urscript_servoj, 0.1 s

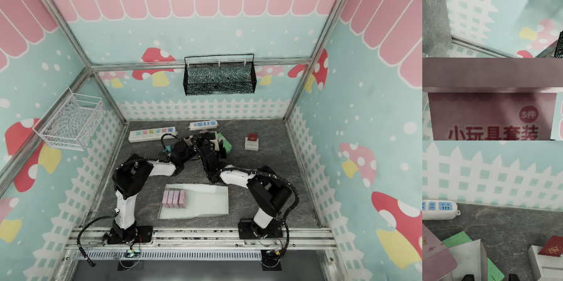R joints 43 93 48 22 58 5, 389 -134 186, 94 -28 -21, -23 -94 26, 23. L joints -39 120 61 57 12 -108, 424 -78 165, 64 -77 -2, 25 19 95, 65. Camera -152 -93 922, 60 0 -80, -3 -100 -2
servoj([0.7552, 1.6148, 0.8395, 0.3792, 1.0062, 0.0792]) # right
rq_move(191) # right
servoj([-0.6839, 2.0867, 1.0720, 1.0001, 0.2070, -1.8898]) # left
rq_move(77) # left

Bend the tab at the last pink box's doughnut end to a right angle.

servoj([0.8075, 1.5469, 0.7990, 0.3275, 1.0287, 0.1179]) # right
rq_move(189) # right
rq_move(89) # left
